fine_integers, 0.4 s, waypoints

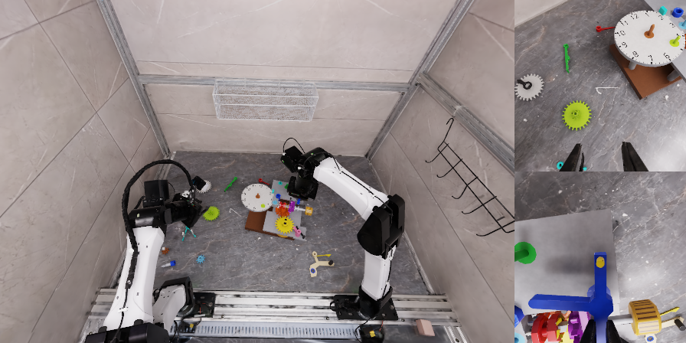R 338 -97 173, 15 -8 -99, -33 -94 3, 9. L 257 260 223, 59 -45 -67, -62 -78 -1, 32. Camera -119 83 849, 65 -1 -76, 1 -100 3
33831,-9660,17324,30330,-5169,2508,914,25731,26034,22308,25085,-8838,11203,3151

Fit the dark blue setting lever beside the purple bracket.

33389,-9394,17643,30588,-5105,2680,0,25722,26047,22310,25140,-8744,11181,3108
